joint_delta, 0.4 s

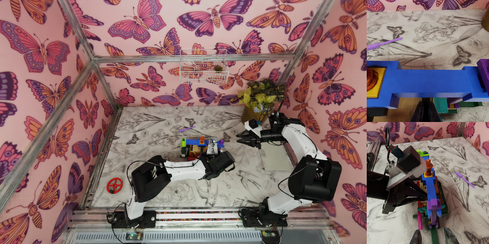R joints -10 92 76 -75 -65 -91, 301 -203 234, 16 90 -41, 98 -18 0, 23. L joints -67 113 75 -14 -48 -43, 301 -76 123, 85 -9 -52, -10 -99 1, 9. Camera -120 61 885, 63 1 -78, -1 -100 -2

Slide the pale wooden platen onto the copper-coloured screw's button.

R500500500500500500501 L498502499501487496512
